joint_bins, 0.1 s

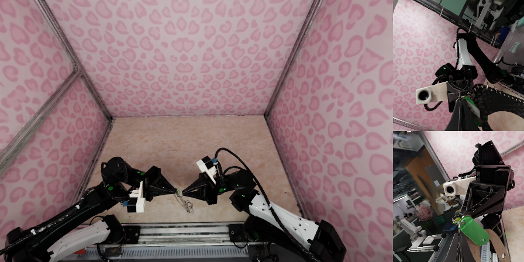R joints 45 50 27 46 -59 51, 73 -28 334, -27 94 19, 79 34 -51, 2. L joints -43 52 38 23 67 54, 77 20 345, -35 -94 6, -46 11 -88, 1. Camera -118 -65 885, 64 0 -77, -1 -100 -1

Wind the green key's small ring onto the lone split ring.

128 129 128 131 127 130 0 127 128 128 130 128 127 0
